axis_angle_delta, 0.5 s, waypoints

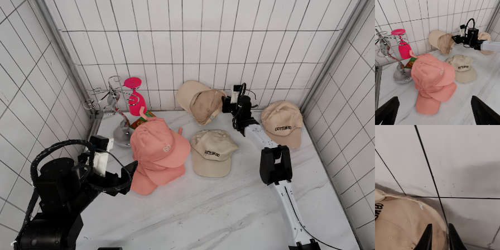R 745 -142 106, 93 31 -19, 27 -94 -23, 20. L 215 246 384, 86 -35 -38, -38 -93 0, 91. Camera -96 61 903, 64 0 -77, -1 -100 0

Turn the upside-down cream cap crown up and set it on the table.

right position: 0.0 -0.3 -1.1; rotation: 0.29 0.88 -0.37 1.8; gripper: 0.6
left position: 0.0 0.0 0.0; rotation: -0.33 0.81 -0.49 0.7; gripper: 9.2
